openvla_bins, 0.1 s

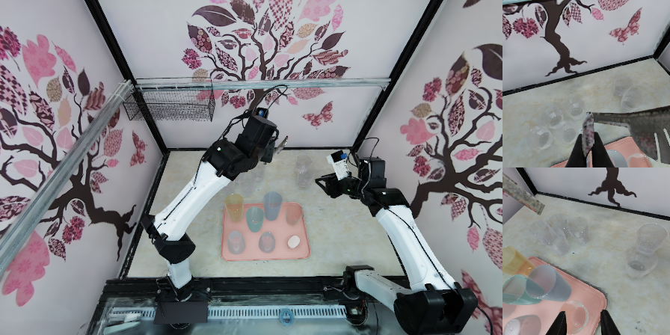R 259 46 754, -54 -14 83, 83 -27 49, 29. L 33 -80 673, 24 -31 92, 96 22 -17, 5. Camera 896, -1 -64 -77

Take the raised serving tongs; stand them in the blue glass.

142 138 132 135 130 128 85 133 134 131 109 133 126 0
